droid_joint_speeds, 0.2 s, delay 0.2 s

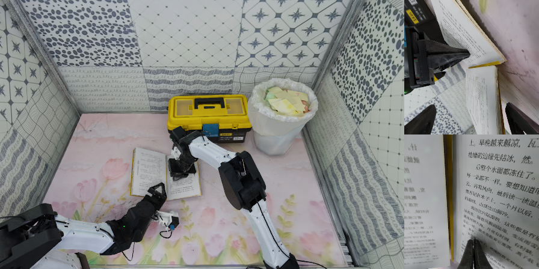R joints 36 136 111 -56 -22 24, 360 44 24, -11 40 -91, 22 -89 -41, 0. L joints -56 83 17 38 -40 98, 270 103 74, 89 -19 -41, -27 51 -82, 82. Camera -111 -64 884, 63 0 -78, 0 -100 0

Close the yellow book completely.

[0.00, 0.00, 0.00, 0.00, 0.00, 0.00, 1.00, 0.00, -0.01, -0.01, 0.00, 0.00, 0.00, 0.05]
